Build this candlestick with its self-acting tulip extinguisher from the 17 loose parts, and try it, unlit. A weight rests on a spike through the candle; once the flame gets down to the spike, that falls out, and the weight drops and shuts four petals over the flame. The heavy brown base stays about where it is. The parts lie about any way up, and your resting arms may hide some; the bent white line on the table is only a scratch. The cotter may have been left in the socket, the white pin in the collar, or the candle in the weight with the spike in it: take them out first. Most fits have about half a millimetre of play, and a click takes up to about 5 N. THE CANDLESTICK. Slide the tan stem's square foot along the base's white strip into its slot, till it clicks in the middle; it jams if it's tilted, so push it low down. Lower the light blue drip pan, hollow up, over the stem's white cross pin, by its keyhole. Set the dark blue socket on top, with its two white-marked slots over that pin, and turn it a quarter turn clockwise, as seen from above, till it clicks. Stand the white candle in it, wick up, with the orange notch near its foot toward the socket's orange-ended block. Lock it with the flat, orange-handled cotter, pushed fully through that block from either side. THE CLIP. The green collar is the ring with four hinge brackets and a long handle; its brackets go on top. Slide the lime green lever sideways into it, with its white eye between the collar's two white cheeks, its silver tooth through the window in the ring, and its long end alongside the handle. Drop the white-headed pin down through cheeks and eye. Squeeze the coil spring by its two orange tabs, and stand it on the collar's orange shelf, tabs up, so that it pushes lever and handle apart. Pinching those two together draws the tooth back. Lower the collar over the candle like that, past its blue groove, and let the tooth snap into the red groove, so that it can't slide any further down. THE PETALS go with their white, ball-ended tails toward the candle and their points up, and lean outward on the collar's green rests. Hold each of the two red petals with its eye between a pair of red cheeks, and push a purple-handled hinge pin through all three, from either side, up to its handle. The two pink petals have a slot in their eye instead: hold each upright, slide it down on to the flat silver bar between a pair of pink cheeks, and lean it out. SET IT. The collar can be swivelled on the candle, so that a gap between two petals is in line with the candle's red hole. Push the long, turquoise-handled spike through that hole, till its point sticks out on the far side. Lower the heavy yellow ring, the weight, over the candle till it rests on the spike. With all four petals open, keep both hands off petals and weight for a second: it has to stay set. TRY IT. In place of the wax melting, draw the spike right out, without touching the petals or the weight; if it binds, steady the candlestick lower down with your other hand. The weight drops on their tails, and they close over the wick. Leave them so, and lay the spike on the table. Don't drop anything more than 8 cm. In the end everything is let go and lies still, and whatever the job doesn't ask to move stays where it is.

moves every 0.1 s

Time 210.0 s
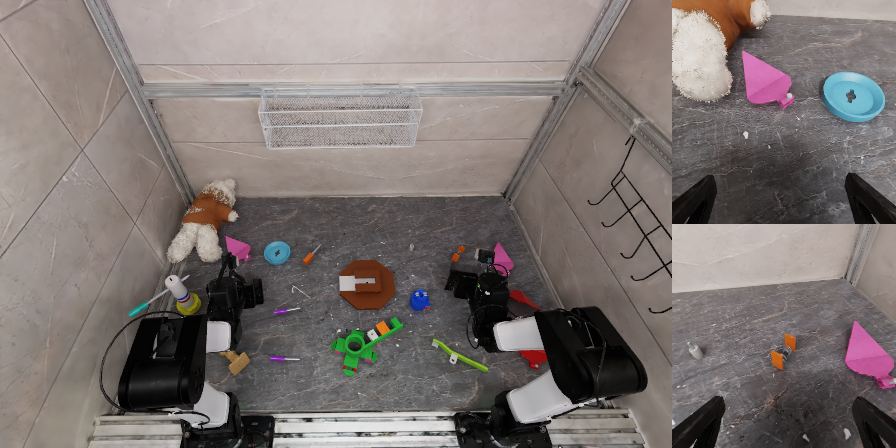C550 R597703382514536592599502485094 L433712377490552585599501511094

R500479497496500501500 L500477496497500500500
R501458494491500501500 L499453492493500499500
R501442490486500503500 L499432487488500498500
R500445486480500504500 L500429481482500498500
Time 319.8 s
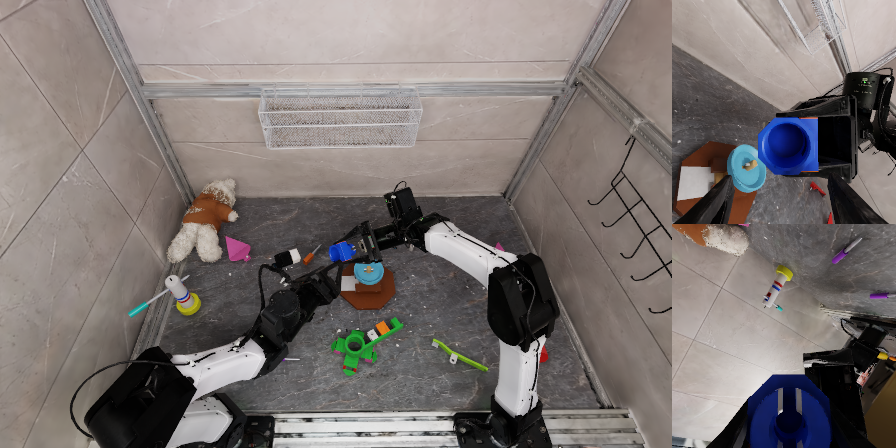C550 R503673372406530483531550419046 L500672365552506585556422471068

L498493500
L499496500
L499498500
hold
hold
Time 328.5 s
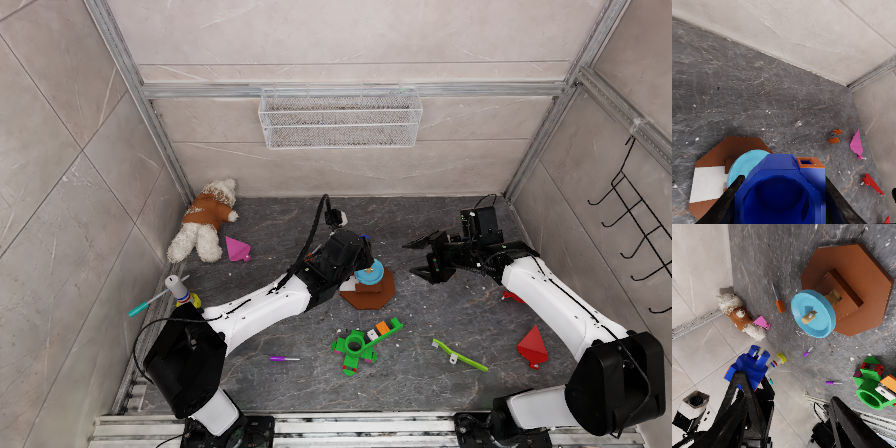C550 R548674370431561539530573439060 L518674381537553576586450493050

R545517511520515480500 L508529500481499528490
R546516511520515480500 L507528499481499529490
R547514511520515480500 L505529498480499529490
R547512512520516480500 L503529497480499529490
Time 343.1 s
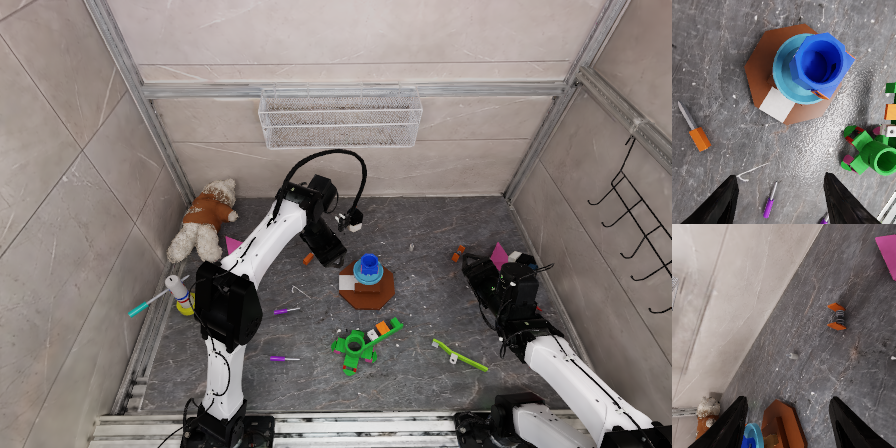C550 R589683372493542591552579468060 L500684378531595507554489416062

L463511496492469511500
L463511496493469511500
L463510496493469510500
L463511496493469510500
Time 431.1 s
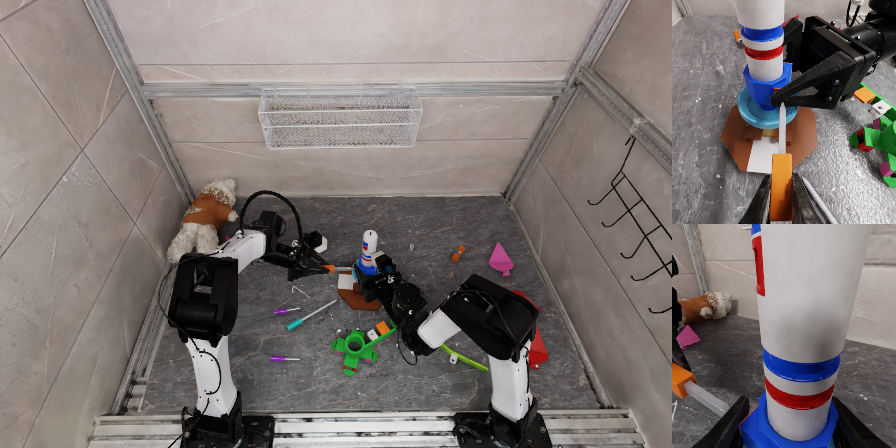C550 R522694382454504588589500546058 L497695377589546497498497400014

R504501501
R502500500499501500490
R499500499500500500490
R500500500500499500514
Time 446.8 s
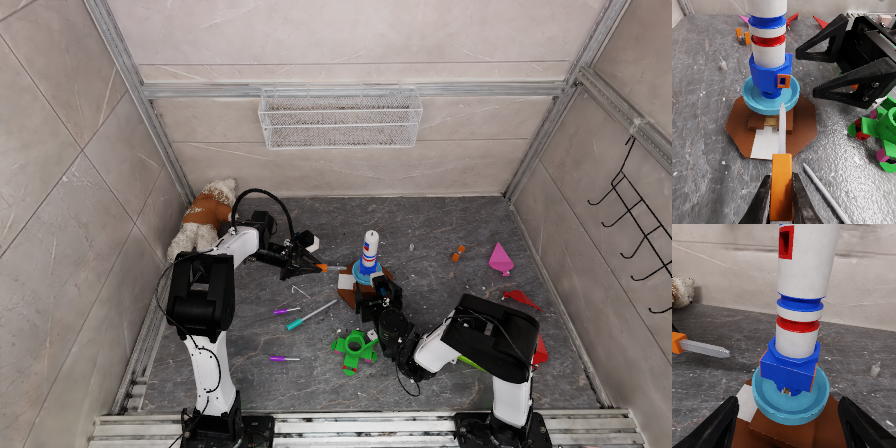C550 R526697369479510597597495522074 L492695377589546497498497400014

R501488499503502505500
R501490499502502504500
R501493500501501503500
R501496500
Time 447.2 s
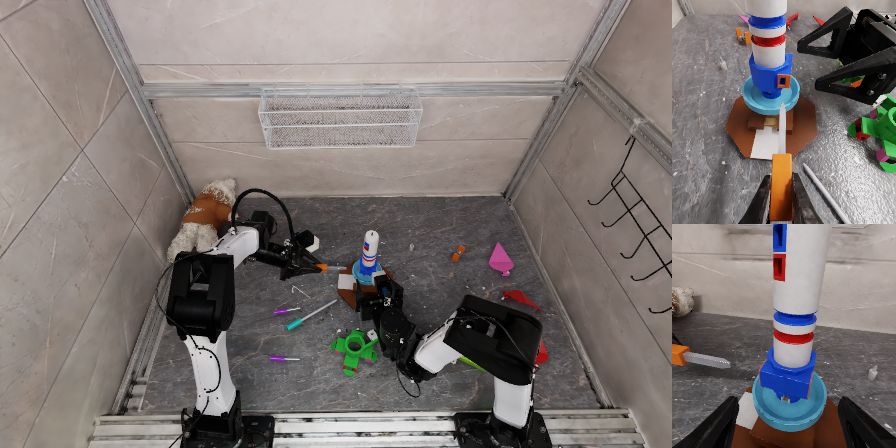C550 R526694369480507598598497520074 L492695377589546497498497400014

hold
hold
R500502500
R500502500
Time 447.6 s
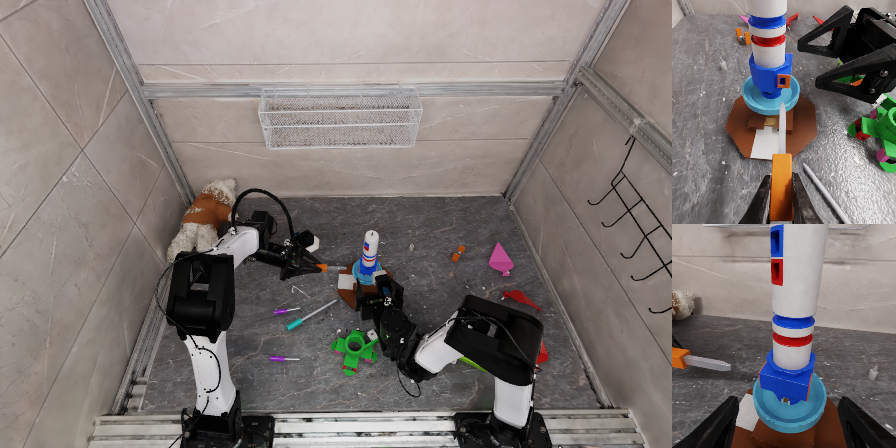C550 R526693369480507598598499520074 L492695377589546497498497400014

R500502500
R500502500
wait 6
R504501501500492500500
R507501503500484500500
R508498504501477500500
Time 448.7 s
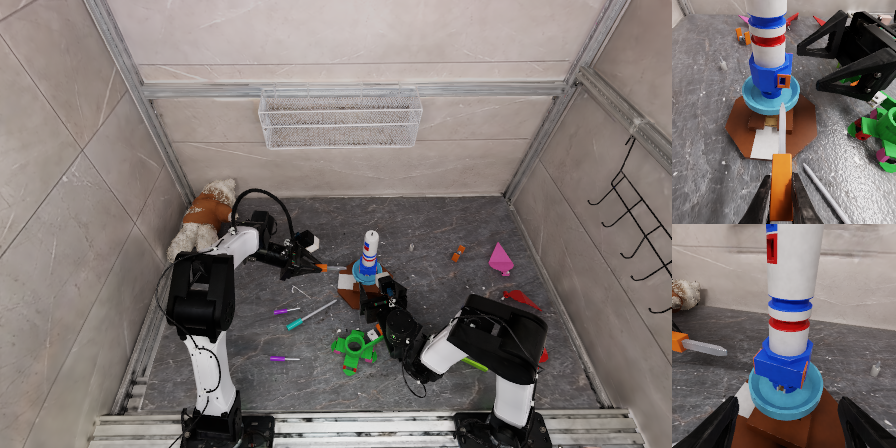C550 R529697369474510596596497527074 L492695377589546497498497400014

R505491506503473502500
R497488503504469503500
R493488500505466503500
R491488499505465502500
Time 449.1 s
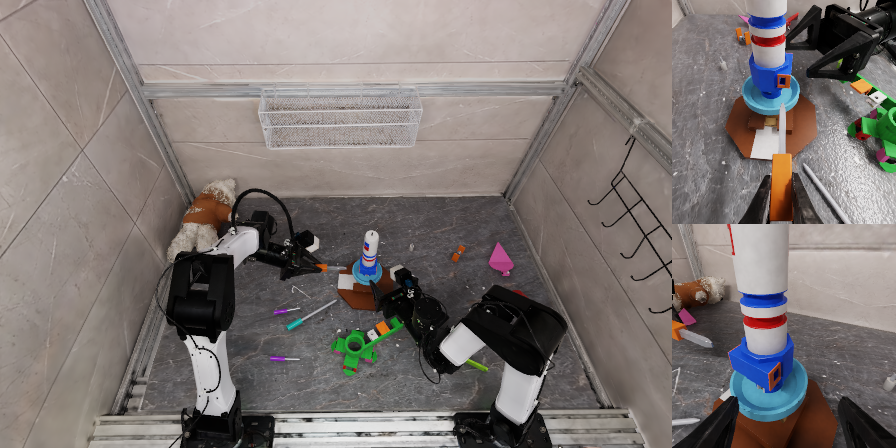C550 R534697373453512588588500547074 L492695377589546497498497400014

R491487497505465502500
R490488496505464501500 L505500501500502500490
R491488496506464501500 L510500502500504500490
R491489497506464501500 L513499503500505500490
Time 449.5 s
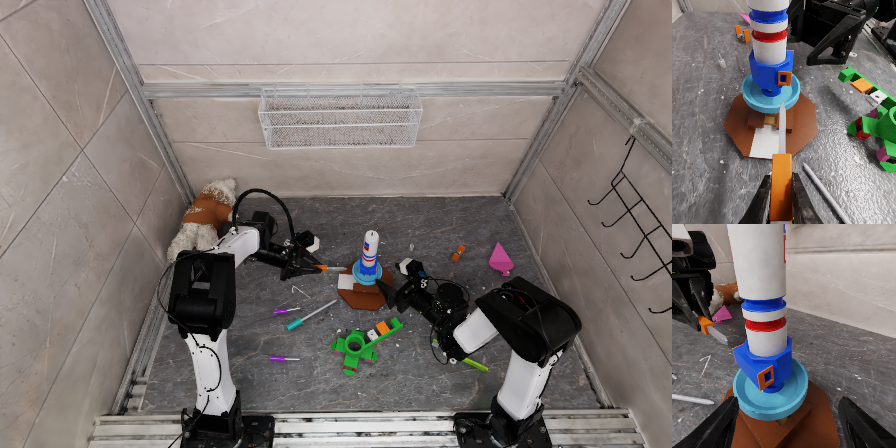C550 R536695375431509572572502569074 L493697378589546496497496400014

R490491499505463500500 L515496505501506500490
R490499498503463499500 L517494504502507499490
R492506497501464498500 L517494503502507499490
R492511496499466497500 L512496501502505499490
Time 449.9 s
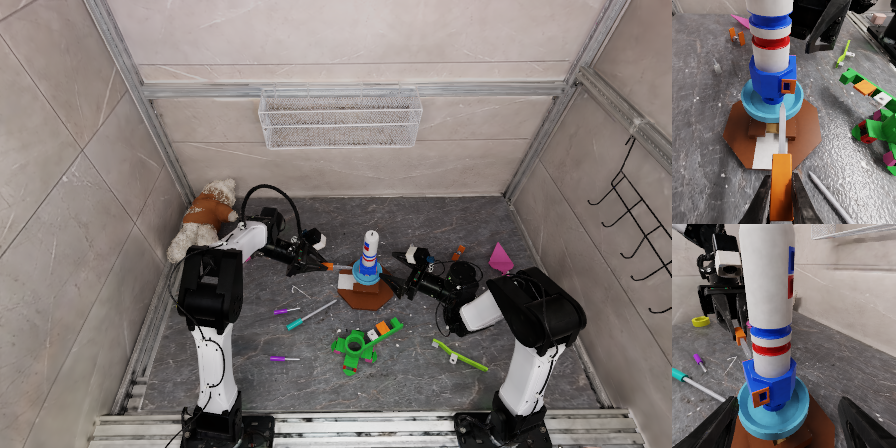C550 R536691378413505549549500587074 L497697380589546491492496400014

R492511496499469497500 L508495499501504499490
R493510496498473498500 L505494499
R494512496498476498500 L504494500
R496513498497478498500 L504494500
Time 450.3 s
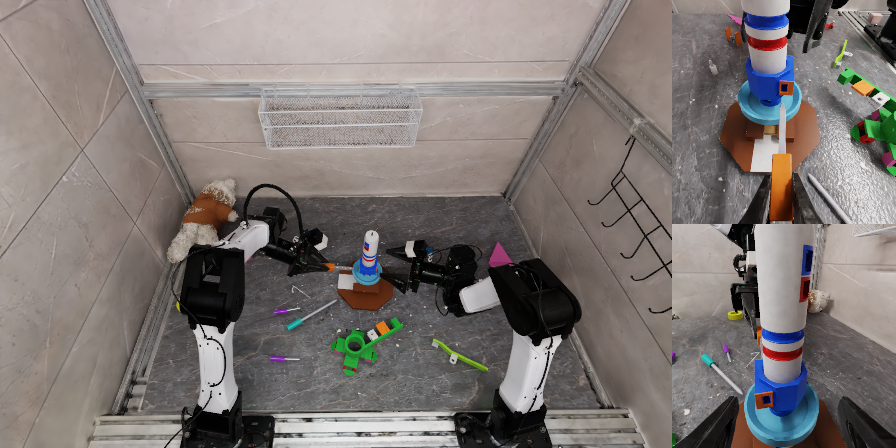C550 R534691379404506527527499596074 L497697379588546490491496401014

R497513500497479499500 L504494500
R498512501497483499500 L504495500
R500512498497488499500 L503496499
R501511496497493499500 L502498499
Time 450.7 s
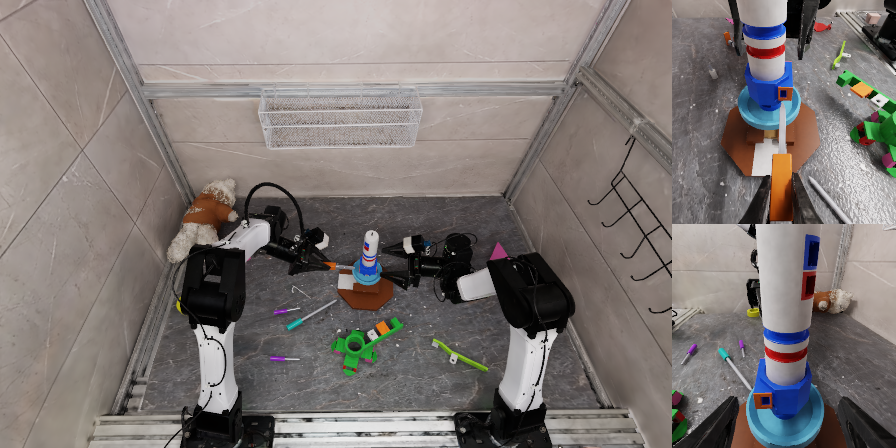C550 R533692380401506513513500599074 L498696379588545489489497401014

R501510497498495499500
R502508500499497500500
R502507501
R502506502
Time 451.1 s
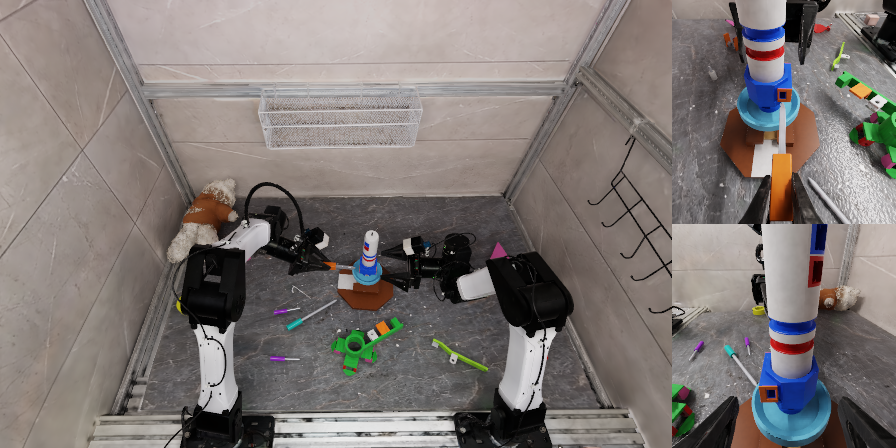C550 R533694379401507510511502599074 L498696379589545489489497401014

R501503502
hold
hold
hold
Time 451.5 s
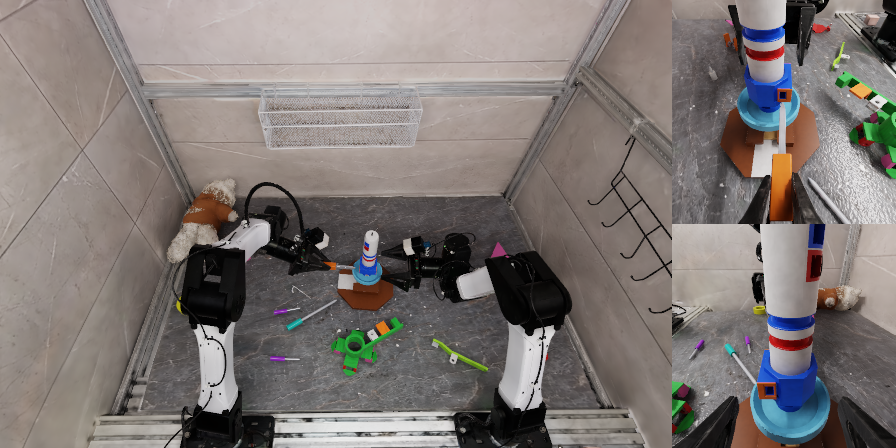C550 R533694379401507510510502600074 L498696379589545489489497401014

hold
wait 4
R494500500
R488501500
R483502501
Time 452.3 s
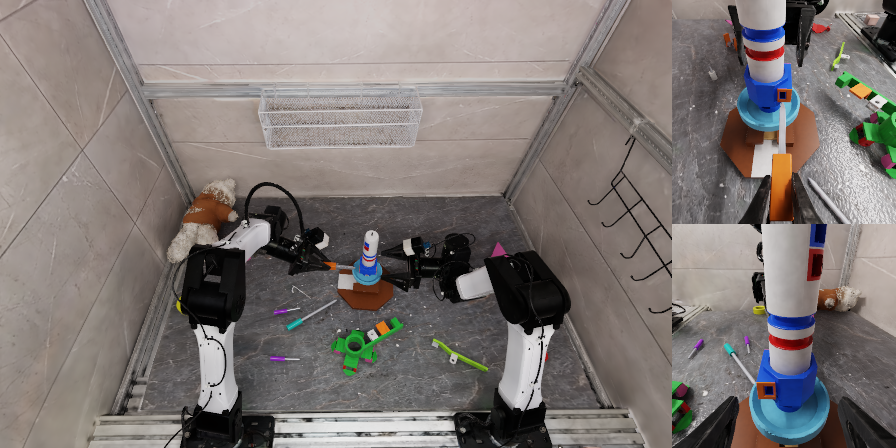C550 R533695379401506509509501600074 L498696379589545489489497401014

R481502503
R484501502
R486500503
R488500503
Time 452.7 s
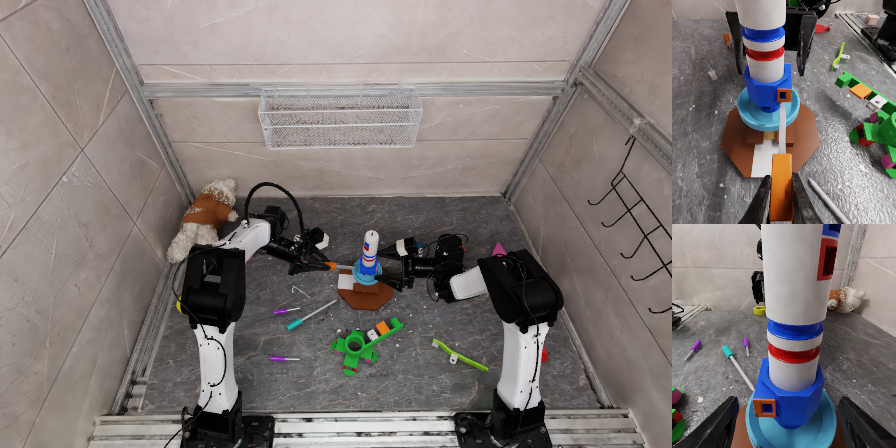C550 R529695380401506509509500600074 L498696379589545489489497401014

R486500503
R486500502
R486500502
R487500502
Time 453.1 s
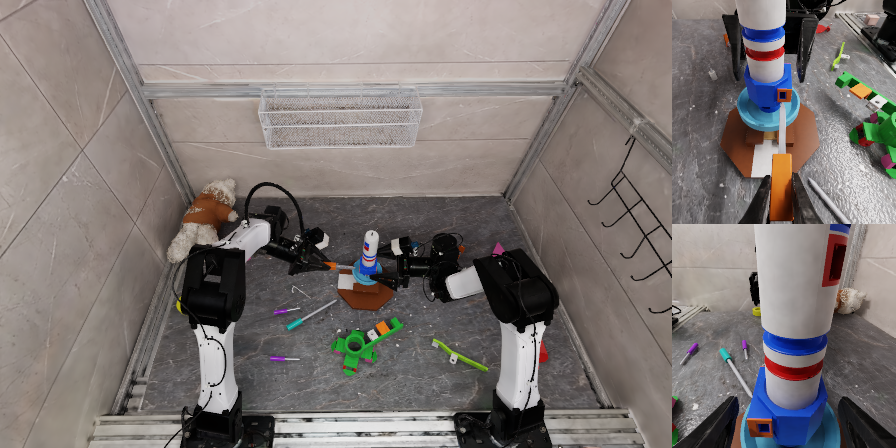C550 R525695380401506509509500600074 L498696379589545489489497401014

R488501502
R491501501
R494501501
R495500501
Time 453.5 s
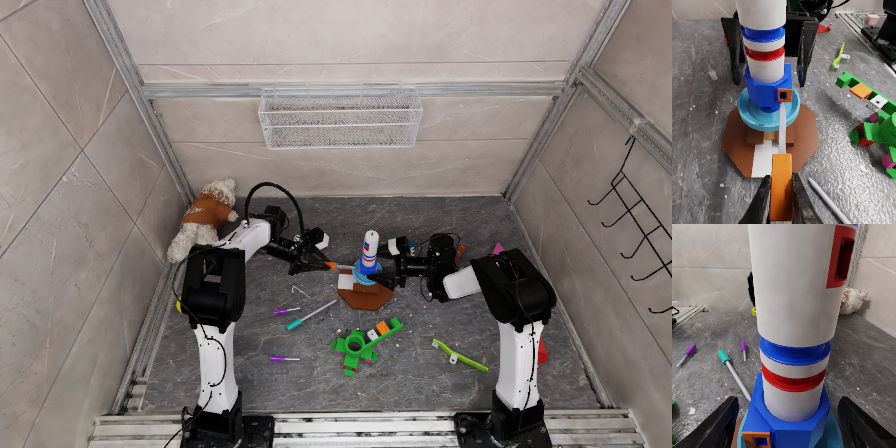C550 R524695380401506509509500600074 L498696379589545489489497401014

R495500500
R495500500
R496500500
R498500500
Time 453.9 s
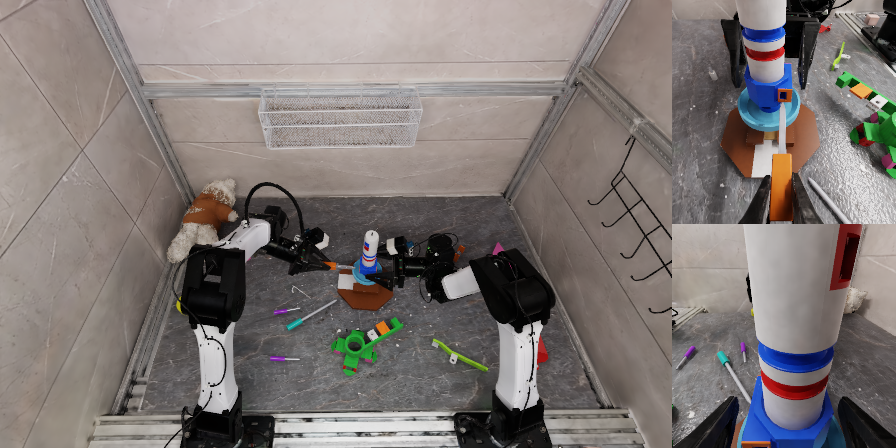C550 R523695380401507510510501600074 L498696379589545489489497401014

hold
hold
hold
hold
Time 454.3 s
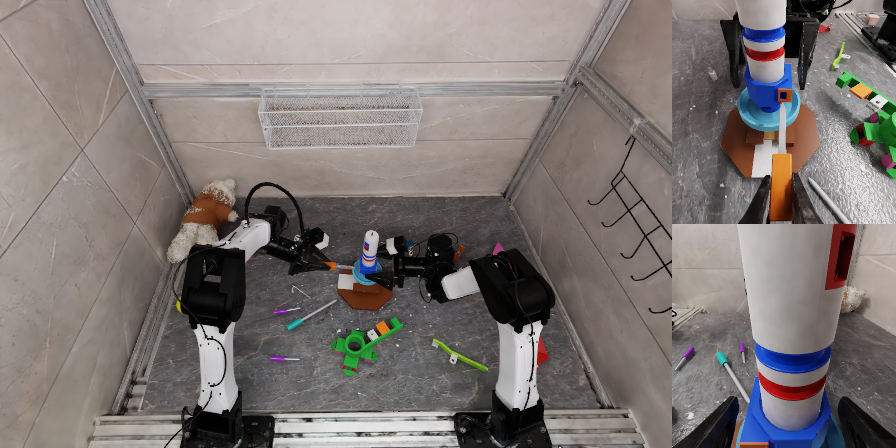C550 R523695381401507510510502599074 L498696379589545489489497401014

R500500499501499500465
R499500499501499500465
R499500499501499500480
R499500500501500500489
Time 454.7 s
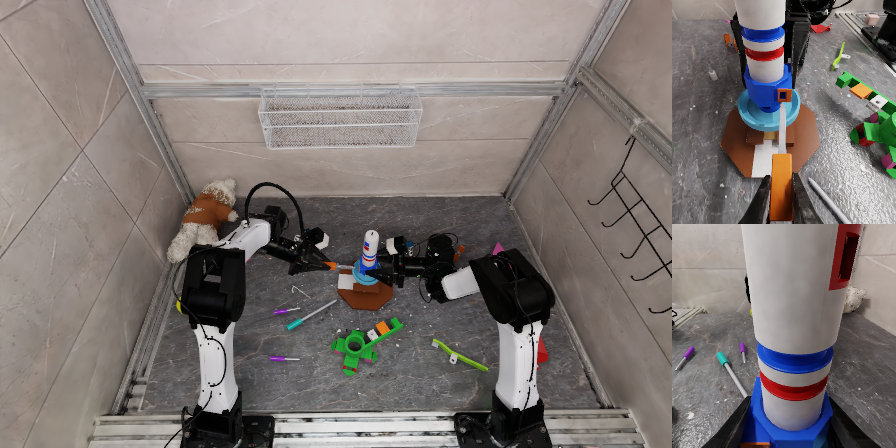C550 R523695381401507510510502599050 L499696379589545489489497401014

R499500500501500500489
R499500500501500500489
L503500500
L506500499499500500490
L506500499
L507501499
L507501499
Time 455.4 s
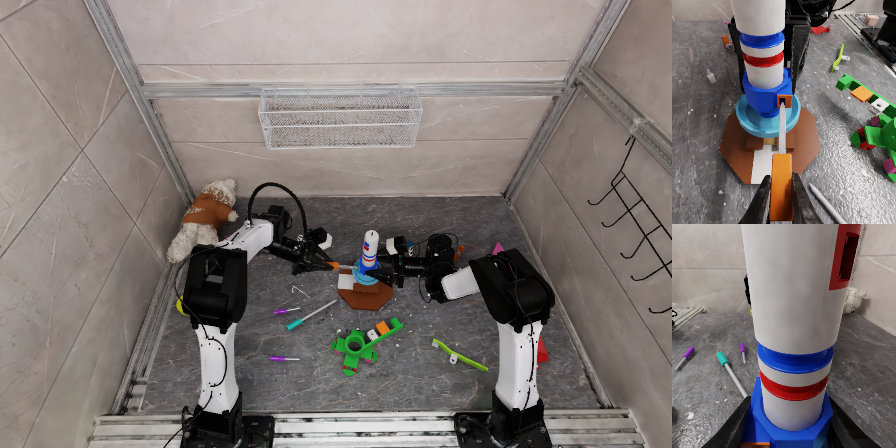C550 R523695381401507510510501599050 L501696379589545488488497401014

L506501499
L504501498
L501501498
L499502498
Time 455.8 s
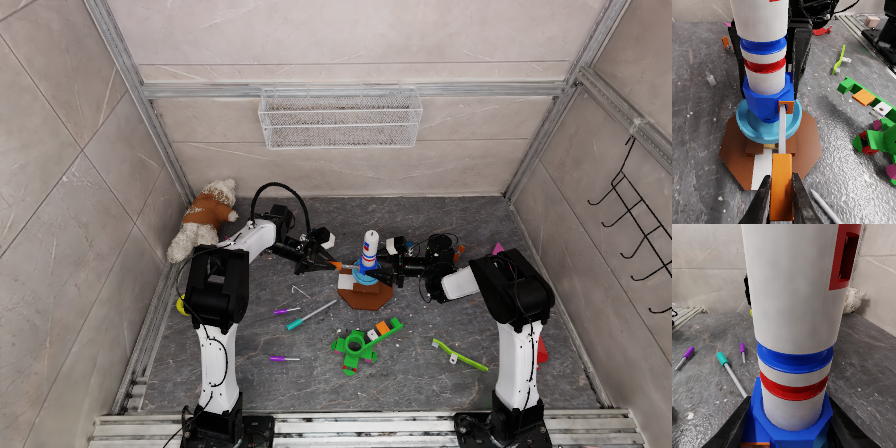C550 R523695381401507510510501599050 L502695379589545488488497401014

L499502498
L499502498
hold
hold
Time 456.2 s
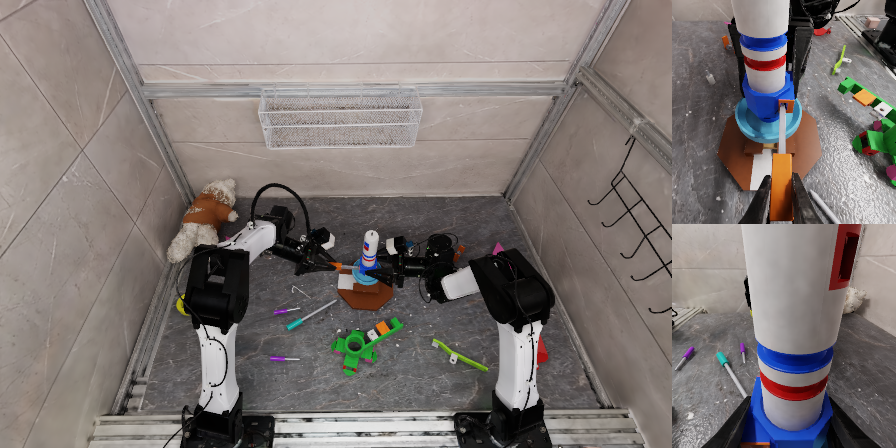C550 R523695381401507510510501599050 L502696379589544488489496401014

hold
hold
hold
hold
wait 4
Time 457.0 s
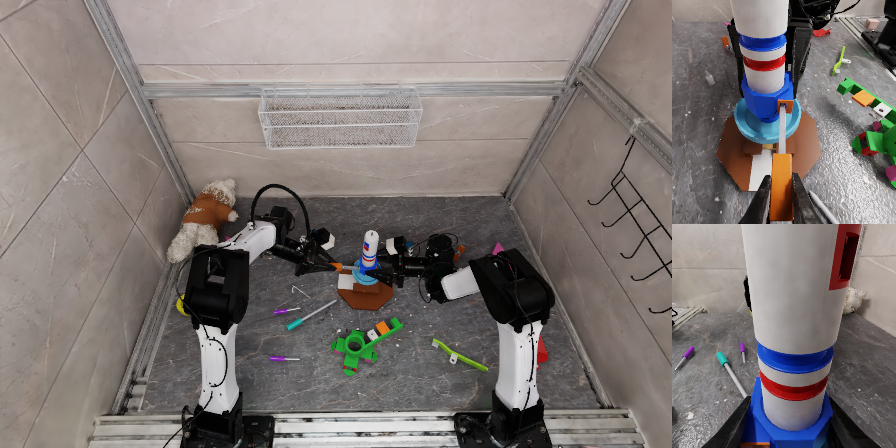C550 R523695381401507510510501599050 L502696379589544488489496401014

hold
L501499500
L504499500
L506499500
L509499499
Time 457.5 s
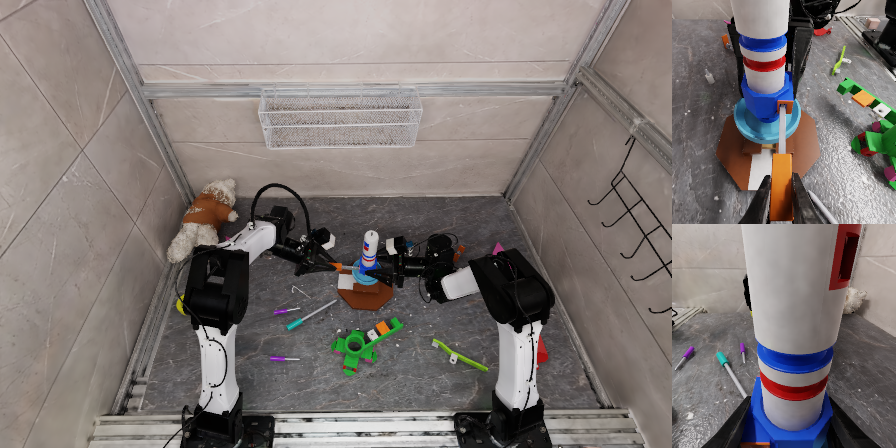C550 R523695381401507510510501600050 L502696379589545489489496401014

L511500500
L511500500
L511500500
L511501500
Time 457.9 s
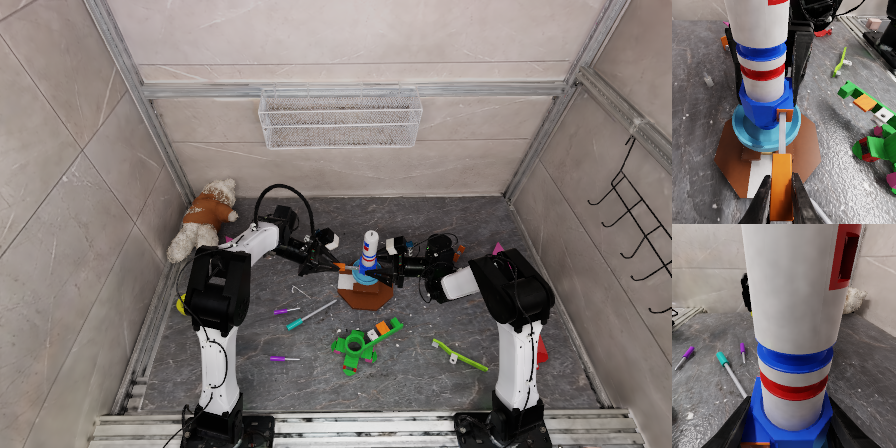C550 R523695381401507510510501600050 L505696378589545489489496401014

L511501500
L512501500
L512501500
L512501500
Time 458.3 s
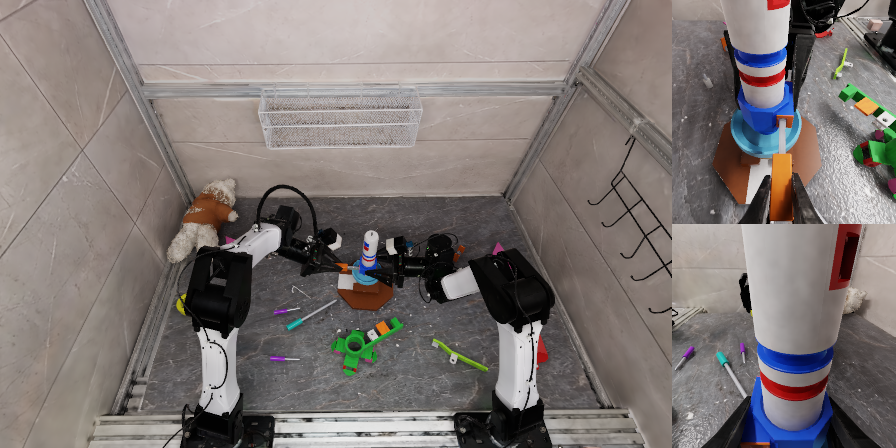C550 R523695381401506510510501600050 L506696378589545489490495401014

L514501500
L516501499
L518501499
L520501499
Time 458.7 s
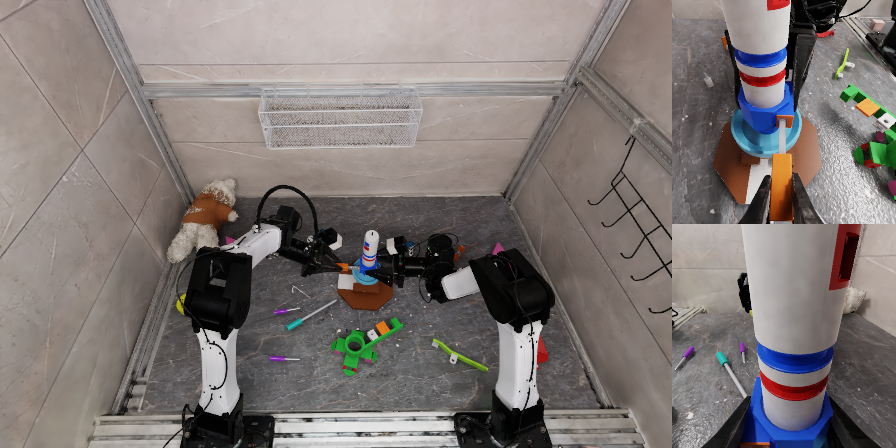C550 R523695381401507510510501599050 L507696378588546490491495401014

L500500500500500500490
hold
hold
L502500500
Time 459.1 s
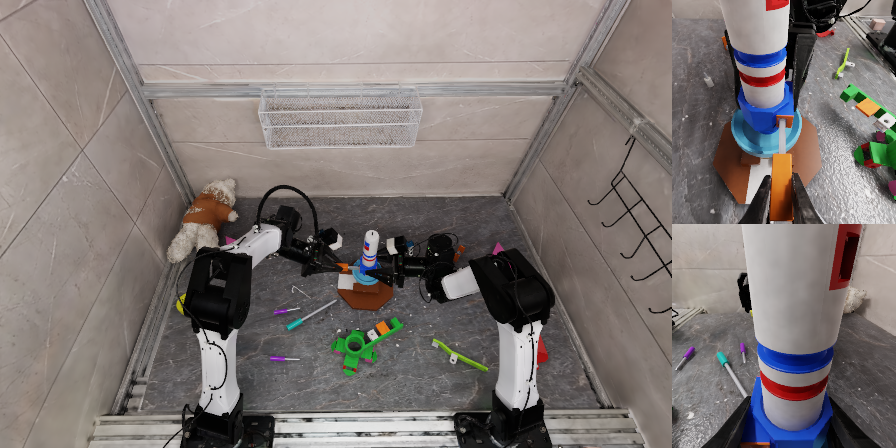C550 R523695381401506510510502599050 L507696378588546490491495401014

L502500500
L501500500500498499490
L500501501501496499490
L501501500500495499490
L502500501500495499490
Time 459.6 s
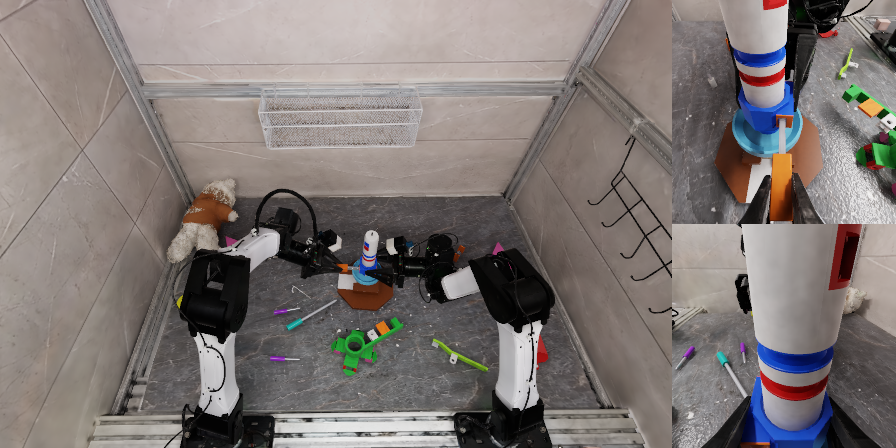C550 R523695381401506510510501600050 L506696378589545493494497400014

L502500502499496500490
L502500502499497500490
L501500503498499500490
L499500502498501500490
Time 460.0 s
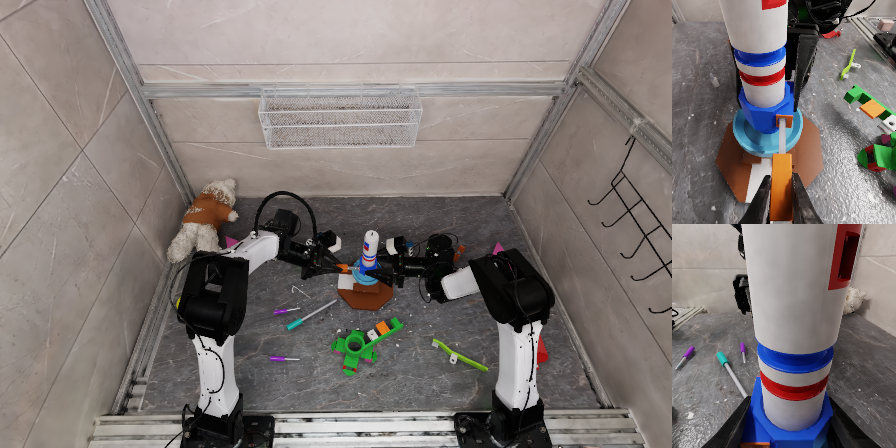C550 R523695381401506510510501600050 L506696378589545495495498400014

L499500503498504500490
L499500504498507500490
L502501503498507499490
L504502500499506498490
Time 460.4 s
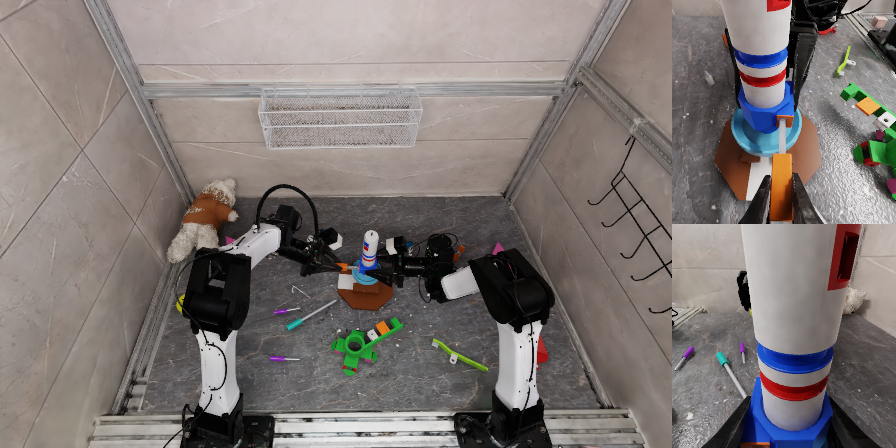C550 R523695381401506510510501599050 L506695378588547490492495400014

L506502499500504497490
L508502500501504497490
L510502500501503497490
L513502499501502497490
L515502499501502497490
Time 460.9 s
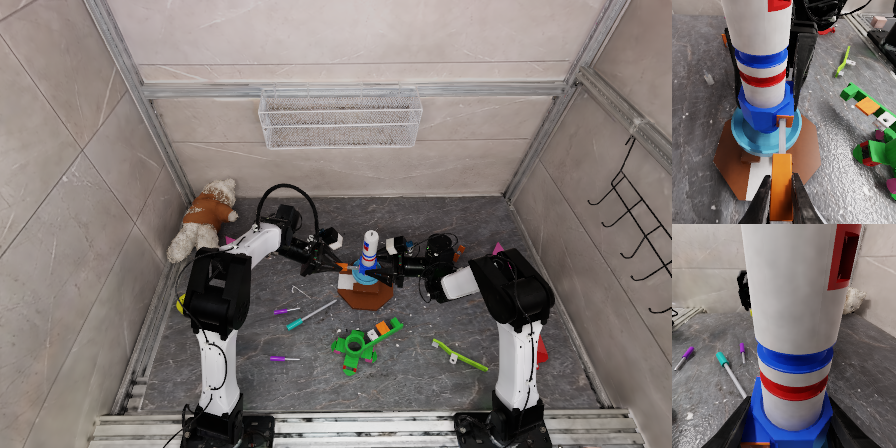C550 R523695381401506510510501599050 L506695378588547490492495400014

L518502498501503497490
L520502498501503497490
L522501498501503497490
L500500500500500500490
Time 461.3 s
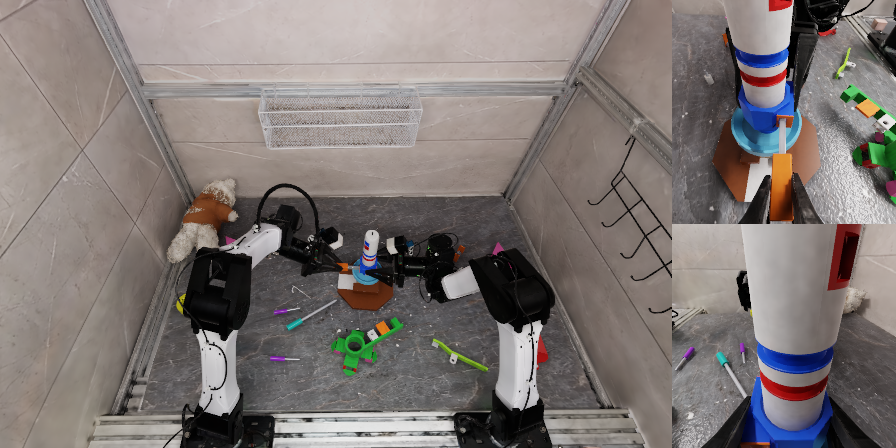C550 R523695381401506510510502599050 L507695378588547490492494401014

L500500500
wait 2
L505501497501503498490
R498500499 L508502495501506496490
L506504496501506496490
L505506497501505497490
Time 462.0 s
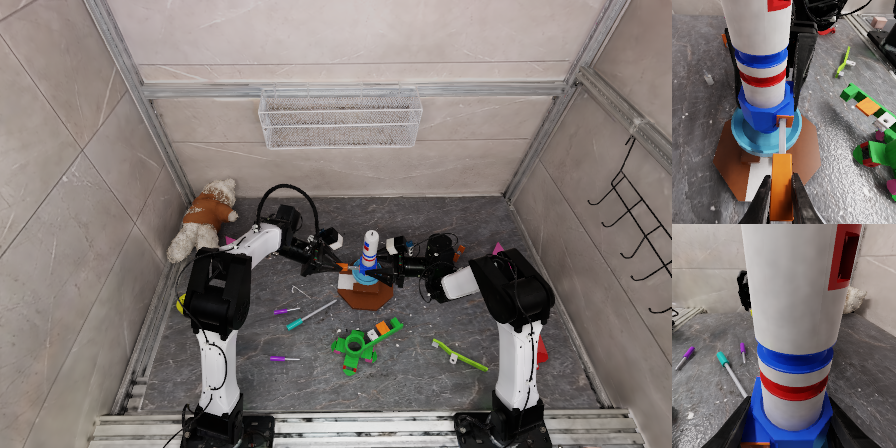C550 R523695381401507510510501600050 L506695378588547490491495400013

L505506499500504497490
L504507500500503498490
L506506498499504497490
L507505496499504497490
L508502496500505496490
L509498497501505495490
L508496499501504494490
L507493501502504494490
L508496499501504494490
L509498497501505495490
L510499496501505495490
R498499499 L511499496501505495490
R497499499 L513499495501506495490
R497499499499499500490 L515498494501506494490
R496499498 L517498493501507494490
R495499498 L519497492501508494490
R495499498 L520497491501508494490
R494499497 L521496490501508493490
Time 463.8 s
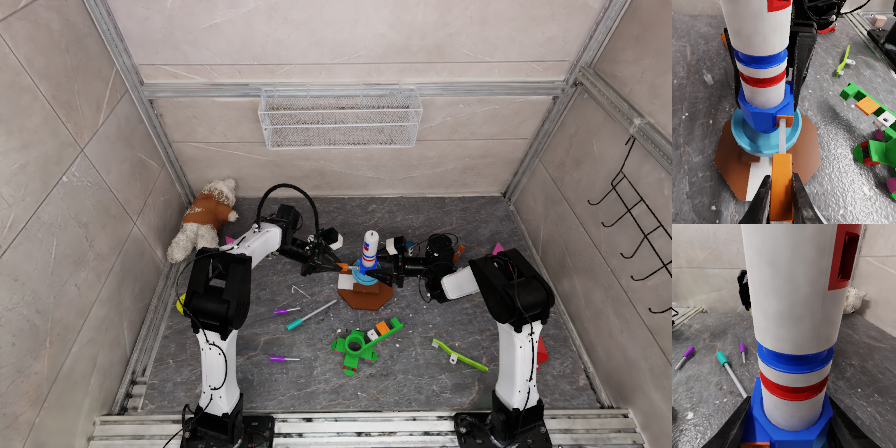C550 R523695381401506510510501600050 L506695378587548490491495401014

R494499497 L521497490501508493490
R494499498 L521497490501508493490
R495499498 L520497490500508493490
R495499497 L520497490500508493490
R494499498 L520497490500508493490
R494499498 L521497490501508493490
R494498498 L521497490501508493490
R495499498 L521497490501508493490
R494499498 L520497490500508493490
R495499498 L520497490500508493490
R494499498 L523496489501509493490
R494499497 L525495487501510492490
R495499498 L527494486501510492490
R494499498 L529493485501511491490
R494498498 L530492484501511491490
R494498498 L531492483501511491490
R495499498 L531492484501511490490
R495499498 L527492484500510491490
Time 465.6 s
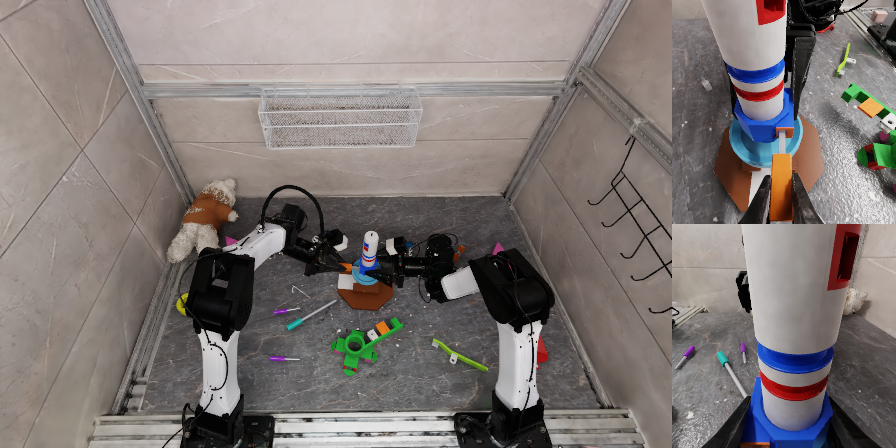C550 R523695380401506509509500600050 L509695378587548490489499401014

R495499498 L521492484497509491490
R495499498 L521492484497509491490
R495499498 L521492484497509491490
R495499498 L521492484498509491490
R495499498 L521492484497509491490
R495499498 L521492484497509491490
R495499498 L521492484497509491490
R495499498 L521492484497509491490
R496499499 L523493484498509491490
R498499500 L525494485498508491490
R498499500499500500490 L526494485498508491490
L528495485499507492490
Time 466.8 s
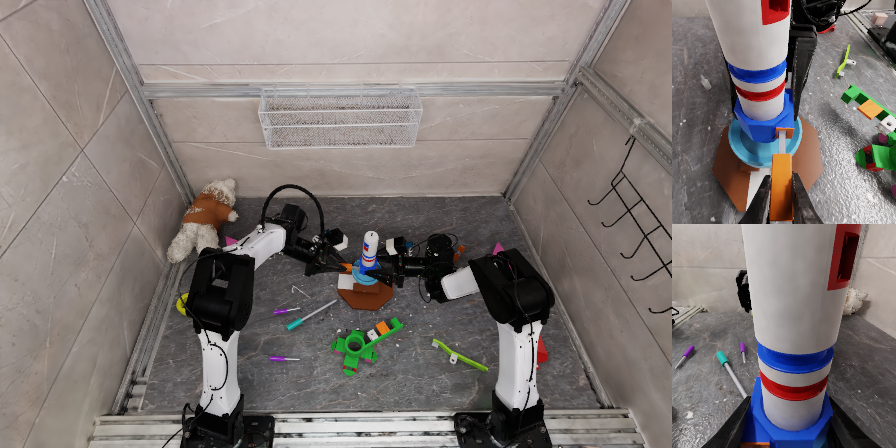C550 R523695380401506509509500600050 L509695378587548489490497401014

R498499500 L530496485500507492490
R498499499 L531496485501507492490
R498500500 L527496487501506494490
L520497488500505495490
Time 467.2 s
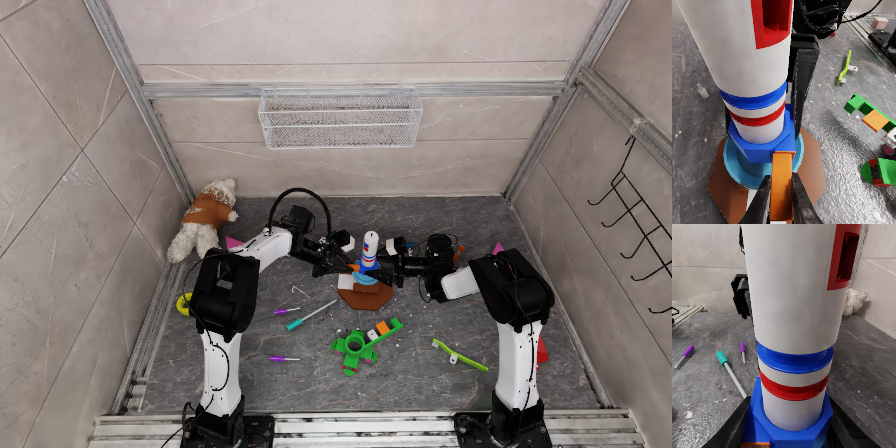C550 R523695380401506509509499600050 L514695377588547489489497401013

R498499500 L517496487501505495490
R498499500 L517497488501506495490
R498500500 L517496488501506495490
R498499500 L517496488501507496490
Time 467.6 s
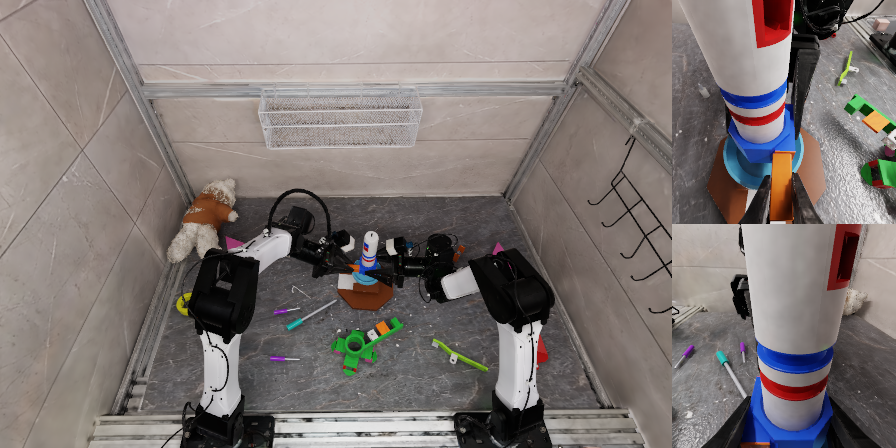C550 R523695380401506509509499600050 L514695377588546490490497401014

R498499500 L517496488501507496490
L517496488501507496490
R498500500 L517496488501507496490
R498500500 L517496488501507496490
R499500500 L514497490501505496490
L512498492501504497490
R500500500499500500490 L509498494501504498490
L507499495500503498490
R501500500 L505499497500502499490
R501500500500500500490 L503500498500501499490
L503500498
L503500498
L503500498
L503500498500501499514
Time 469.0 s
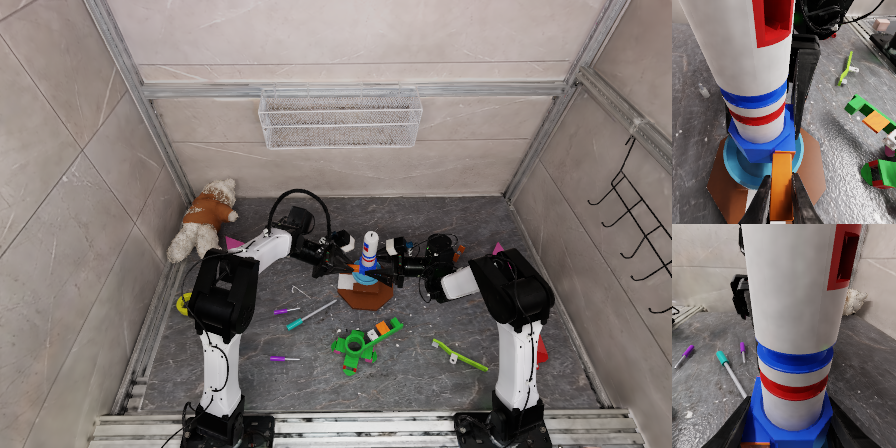C550 R523695380401506509509499600050 L514695377588546490490497401014

L503500498500501499509
L503500498500501499507
hold
L498499502
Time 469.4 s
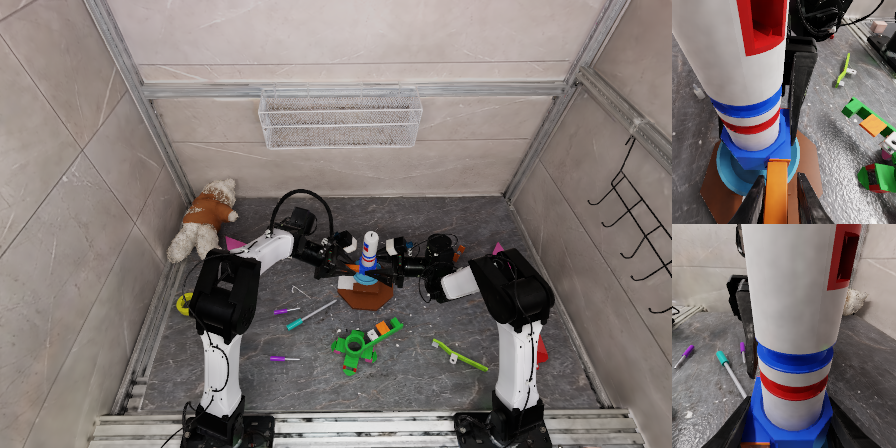C550 R523695380401506509509499600050 L515696376588546489490496401023

L498499502
L498499502
R501500500500500500514 L499499501502501499510
R501500500500500500509 L499500501502501499510
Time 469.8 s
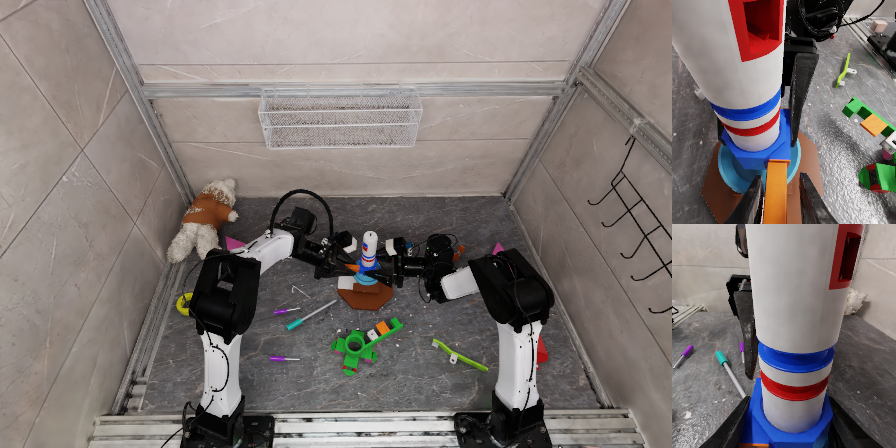C550 R522695380401507510509498600056 L516696376588546489490496401029

R502500500499500500506 L500499500501501499506
R505500501
R506500501
R505500500
